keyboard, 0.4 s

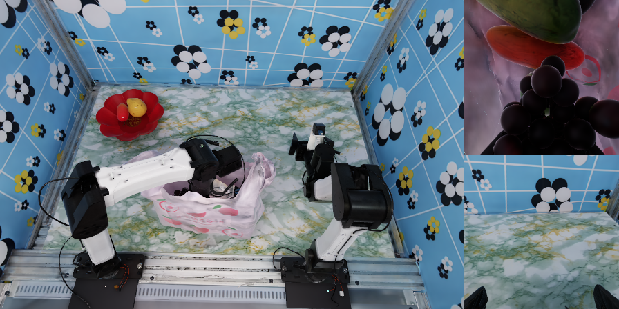R 278 796 554, 5 24 97, 100 0 -5, 92. L -82 774 319, -10 99 5, -12 4 -99, 60. Camera 900, 1 86 52, 100 -1 0

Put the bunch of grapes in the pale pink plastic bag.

L> a6 f2 w1 i1 j3 x5
